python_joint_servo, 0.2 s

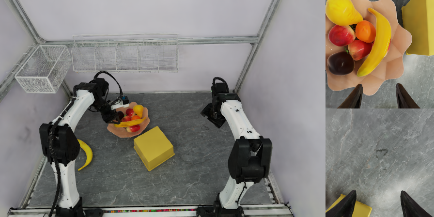R joints 0 101 90 -60 0 43, 399 -307 165, 31 0 -95, -65 -73 -21, 66. L joints -10 122 116 -76 19 54, 427 176 152, 8 -34 -94, -91 -40 7, 49. Camera -116 -58 892, 63 -1 -77, -2 -100 -1
right.servo_j([0.004, 1.757, 1.564, -1.052, 0.007, 0.742])
right.gripper.move(0.066)
left.servo_j([-0.176, 2.126, 2.027, -1.328, 0.327, 0.951])
left.gripper.move(0.049)

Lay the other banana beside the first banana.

left.servo_j([-0.210, 2.203, 2.115, -1.374, 0.321, 1.072])
left.gripper.move(0.050)
